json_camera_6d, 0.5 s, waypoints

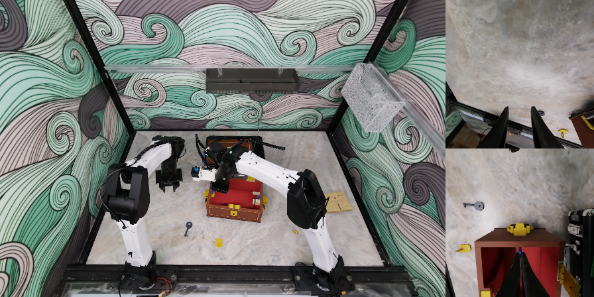R -33 162 860, -33 59 74, 13 -75 65, 3. L -225 171 888, -16 76 63, 95 -4 29, 34. Camera 871, 0 -65 -76
{"right": {"position": [-0.033, 0.162, 0.860], "rotation": [-0.937, -0.305, -0.171, 0.126, -0.750, 0.650], "gripper": 0.003}, "left": {"position": [-0.225, 0.171, 0.888], "rotation": [-0.251, -0.650, 0.717, 0.955, -0.045, 0.294], "gripper": 0.034}}

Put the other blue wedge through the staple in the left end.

{"right": {"position": [-0.032, 0.169, 0.870], "rotation": [-0.931, -0.319, -0.178, 0.132, -0.748, 0.650], "gripper": 0.000}, "left": {"position": [-0.225, 0.171, 0.888], "rotation": [-0.251, -0.650, 0.718, 0.955, -0.043, 0.295], "gripper": 0.035}}
